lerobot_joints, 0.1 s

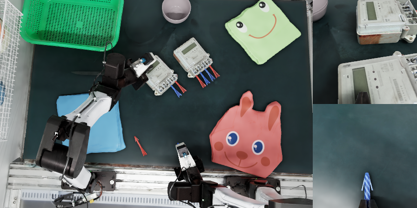R joints 88 91 29 -7 40 57, 113 -40 15, 64 26 -72, 40 -92 2, 5. L joints -15 112 56 15 31 26, 429 98 64, 48 -67 -57, -82 -58 -2, 0. Camera 175 59 940, 13 1 -99, 4 -100 0
{"right_j1.pos": 87.5, "right_j2.pos": 91.4, "right_j3.pos": 29.3, "right_j4.pos": -6.7, "right_j5.pos": 39.8, "right_j6.pos": 57.1, "right_grip.pos": 5, "left_j1.pos": -15.4, "left_j2.pos": 111.6, "left_j3.pos": 55.6, "left_j4.pos": 14.9, "left_j5.pos": 30.9, "left_j6.pos": 25.8, "left_grip.pos": 0}

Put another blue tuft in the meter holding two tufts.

{"right_j1.pos": 77.2, "right_j2.pos": 82.2, "right_j3.pos": 29.4, "right_j4.pos": -4.9, "right_j5.pos": 33.0, "right_j6.pos": 40.5, "right_grip.pos": 0, "left_j1.pos": -15.6, "left_j2.pos": 111.8, "left_j3.pos": 55.4, "left_j4.pos": 13.2, "left_j5.pos": 30.2, "left_j6.pos": 25.6, "left_grip.pos": 0}
